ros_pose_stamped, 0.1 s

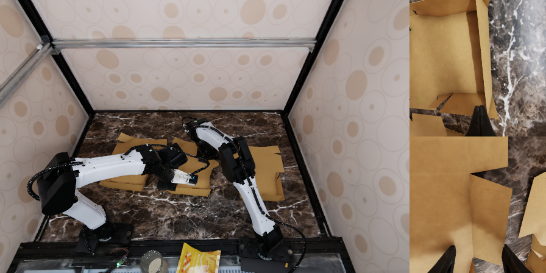R 363 -81 25, 1 -35 -94, -1 -94 35, 56. L 198 67 95, 16 -20 -96, -98 7 -18, 0. Camera -177 -82 887, 62 5 -78, 10 -100 1
right_pose: {position: {x: 0.3631, y: -0.0807, z: 0.0251}, orientation: {x: 0.984, y: -0.003, z: 0.005, w: 0.179}}
right_gripper: {position: 0.0558}
left_pose: {position: {x: 0.1977, y: 0.0666, z: 0.0946}, orientation: {x: 0.668, y: -0.733, z: 0.132, w: 0.008}}
left_gripper: {position: 0.0000}

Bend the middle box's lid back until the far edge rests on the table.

right_pose: {position: {x: 0.3574, y: -0.0783, z: 0.0258}, orientation: {x: 0.975, y: 0.000, z: -0.002, w: 0.221}}
right_gripper: {position: 0.0740}
left_pose: {position: {x: 0.1979, y: 0.0664, z: 0.0946}, orientation: {x: 0.668, y: -0.732, z: 0.132, w: 0.007}}
